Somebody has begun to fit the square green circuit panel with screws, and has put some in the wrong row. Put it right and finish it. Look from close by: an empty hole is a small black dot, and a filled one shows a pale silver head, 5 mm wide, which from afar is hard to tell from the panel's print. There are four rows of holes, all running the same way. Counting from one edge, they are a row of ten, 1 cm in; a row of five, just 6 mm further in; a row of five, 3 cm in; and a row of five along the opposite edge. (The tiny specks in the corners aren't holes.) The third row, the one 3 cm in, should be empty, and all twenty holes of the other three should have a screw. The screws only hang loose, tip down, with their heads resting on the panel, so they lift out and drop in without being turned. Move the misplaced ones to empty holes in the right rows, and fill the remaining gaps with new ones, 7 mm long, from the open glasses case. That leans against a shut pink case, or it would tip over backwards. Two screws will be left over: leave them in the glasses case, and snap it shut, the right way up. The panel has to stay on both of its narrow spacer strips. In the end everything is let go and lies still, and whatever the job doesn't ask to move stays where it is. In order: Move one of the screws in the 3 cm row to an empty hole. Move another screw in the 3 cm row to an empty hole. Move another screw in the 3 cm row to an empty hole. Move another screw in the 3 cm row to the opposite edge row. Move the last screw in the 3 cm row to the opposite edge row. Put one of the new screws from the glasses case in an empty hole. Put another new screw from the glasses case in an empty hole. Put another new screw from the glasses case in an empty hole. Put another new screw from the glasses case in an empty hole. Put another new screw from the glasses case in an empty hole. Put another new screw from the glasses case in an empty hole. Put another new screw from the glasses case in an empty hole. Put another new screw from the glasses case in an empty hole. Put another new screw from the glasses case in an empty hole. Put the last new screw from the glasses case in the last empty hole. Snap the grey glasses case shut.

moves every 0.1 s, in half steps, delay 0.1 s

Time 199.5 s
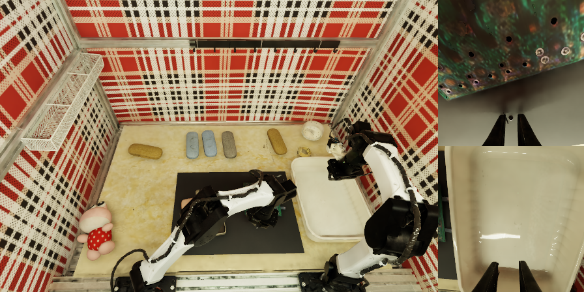C550 R612681369498599515599500513020 L547718337497600492593500463014

L496514500
L496514498
L495514497
L495514497
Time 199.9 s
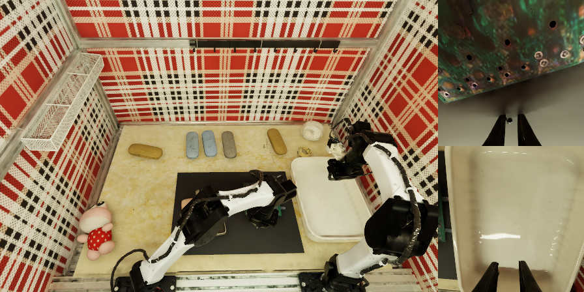C550 R612681369498599515599500513020 L547718337497600493593500463014

L495510497
L497506501
hold
hold
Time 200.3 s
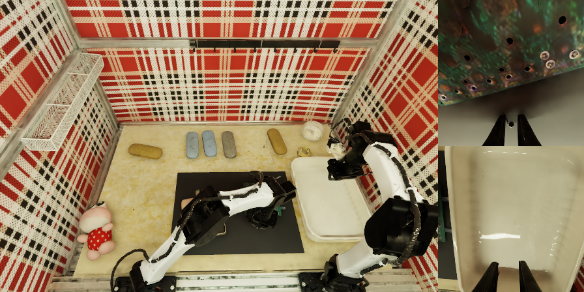C550 R612681369498599515599500513020 L546719337496600492593500463014

L499502502502500501495
L499502502502500501495
L497502501502498501495
L497502501502500501495
L497502501502500501495
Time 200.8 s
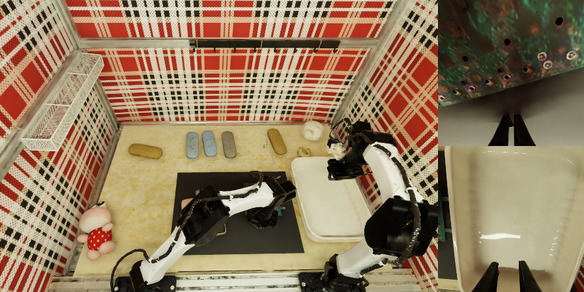C550 R612681369498599515599500513020 L547719337497600492593500463005

L496502500
L496502500
L496502500
L496502500502500501507
L496502500
L496502500
L496502500
L496502500
L496502500
L496502500
L496502500
L501482503504500497500
L504462506506500492500
L505452507509498491500
L507442508510500489500
L509416513525496485500
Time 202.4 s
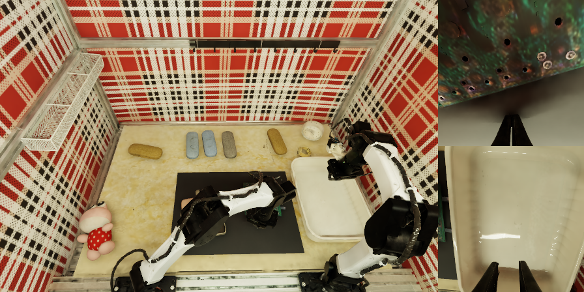C550 R612681369498599515599500513020 L547719337498600492593499463003

L514392518540492482500
L518392522554490480500
L526404528560488478500
L528432529561488479500
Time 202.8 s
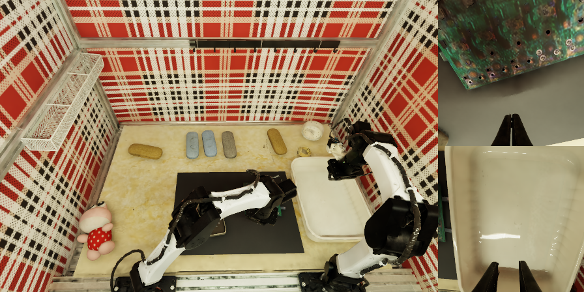C550 R612681369498599515599500513020 L546709339502599511594502465003

L528452538561484479500
L527458544564484478500
L534452550566484474500
L540442550568484470500
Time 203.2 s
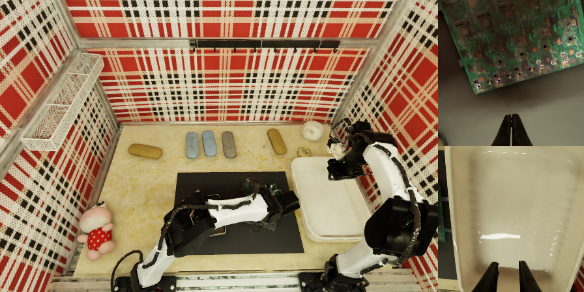C550 R612681369498599515599500513020 L546711341502595532594509468003

L542436551569484467500
L540434550569484467500
L539434548569484467500
L540430546569484467500
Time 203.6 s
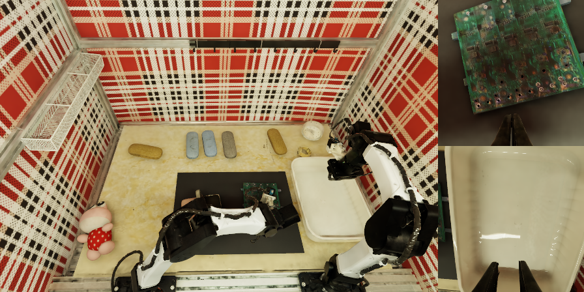C550 R612681369498599515599500513020 L548713345505582557596512474003

L539430543570484465500
L536436540565484467500
L532446535561486470500
L531464524544490477500
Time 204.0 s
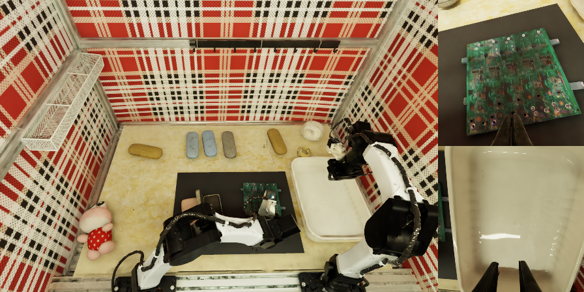C550 R612681369498599515599500513020 L551711350508562578598509482003

L523482511530492483500
L521486503518496486500
L516486499512498488500
L514488498511498490500
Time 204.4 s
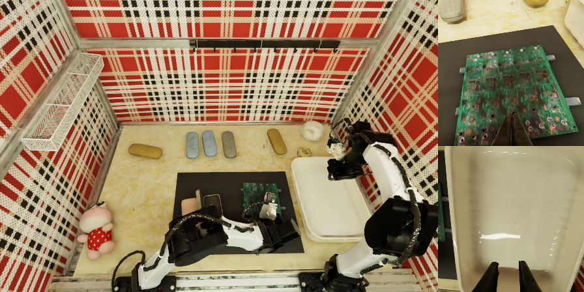C550 R612681369498599515599500513020 L552712352509552585599507486003

L513494495509498491500
L512500494508500493500
L512500493507500495500
L512496494508500493500
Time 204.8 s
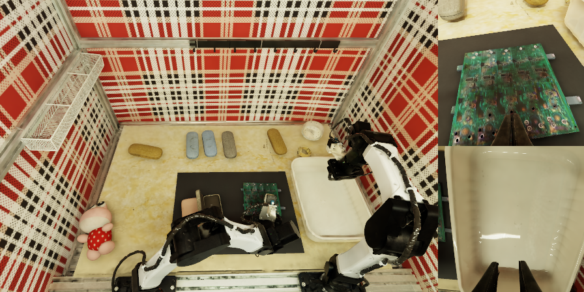C550 R612681369498599515599500513020 L553714352509551586599506486004

L513488495508498493500
L512482497506498492500
L512480497506498492500
L512478497506498492500
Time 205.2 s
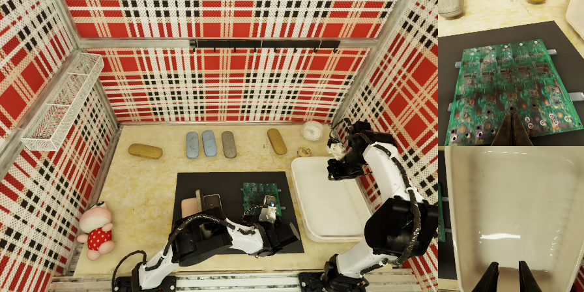C550 R612681369498599515599500513020 L553715351509551586599507486004

L512478497506500492500
L512480499506500492500
L511482501503500493500
L506486501
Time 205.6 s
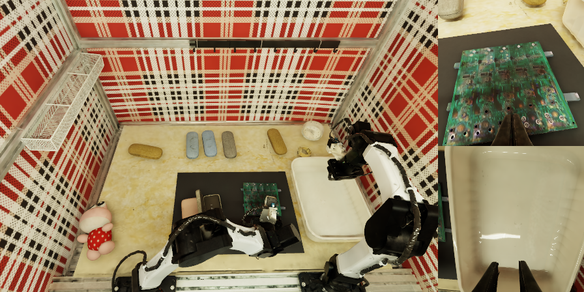C550 R612681369498599515599500513020 L554714351510549587599505486004

L504488502
L504488502
L504490502
L504490502
L504490502
L504490502
L504490500
L502492501
L502492501
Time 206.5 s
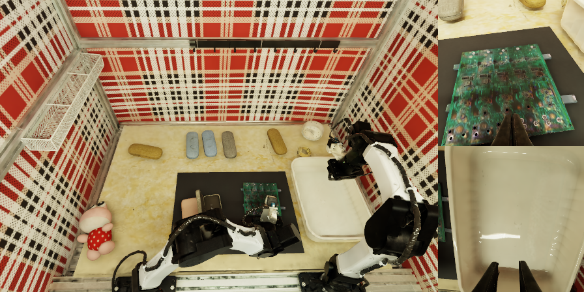C550 R612681369498599515599500513020 L554714351510548587599504486004

L500494500
hold
hold
hold
